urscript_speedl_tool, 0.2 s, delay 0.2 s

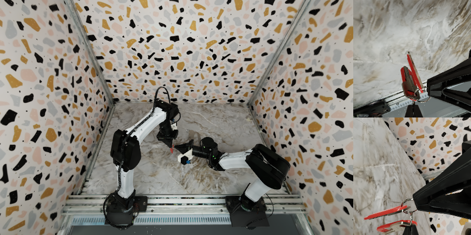R 19 724 396, -94 17 30, -1 -88 48, 2. L -16 704 395, 19 94 -28, 94 -26 -24, 2. Camera 874, 2 76 64, 100 -3 0

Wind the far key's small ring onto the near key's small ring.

speedl(in_tool([-0.002, -0.001, 0.002, -0.20, 0.05, -0.48]), a=5) # right
rq_move(255) # right
speedl(in_tool([0.001, -0.002, -0.001, 0.01, 0.00, -0.01]), a=5) # left
rq_move(255) # left
